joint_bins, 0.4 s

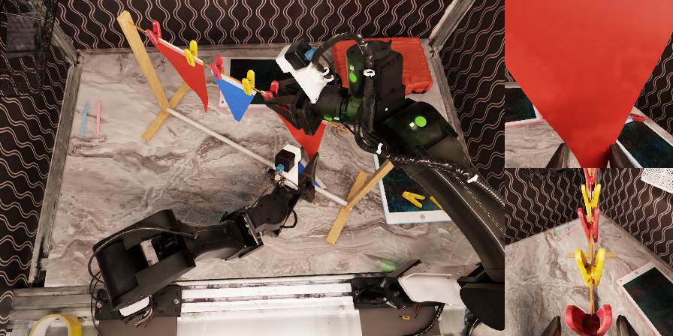R joints 30 83 88 -31 -26 -11, 337 -26 350, 47 77 -42, 85 -53 -3, 42. L joints -66 108 46 63 -32 -16, 286 -101 188, 84 -54 1, -52 -81 28, 32. Camera -7 29 866, 37 -1 -93, -4 -100 -1

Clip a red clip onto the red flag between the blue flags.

128 128 128 128 127 127 117 128 128 128 128 128 128 71
